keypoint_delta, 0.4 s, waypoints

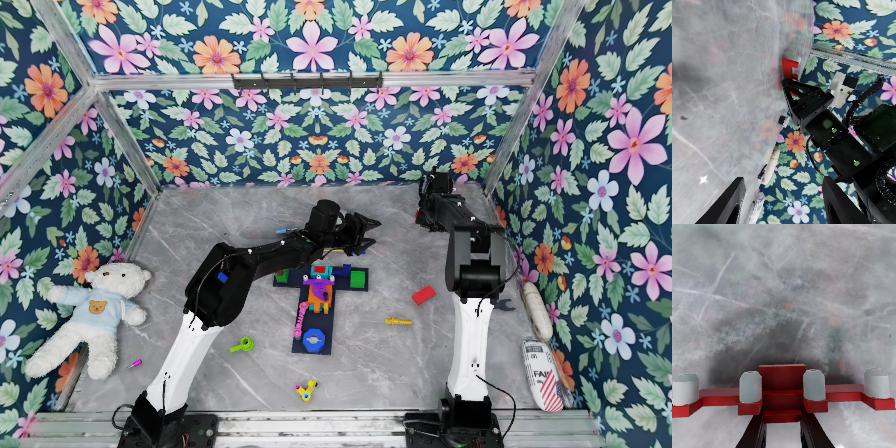R 293 860 685, 19 87 46, 93 0 -38, 23. L 95 786 593, 86 35 36, 23 -91 34, 56. Camera 883, -1 78 62, 100 1 0

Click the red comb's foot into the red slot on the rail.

R494454490478482522462480551 L507500501502486500505497502
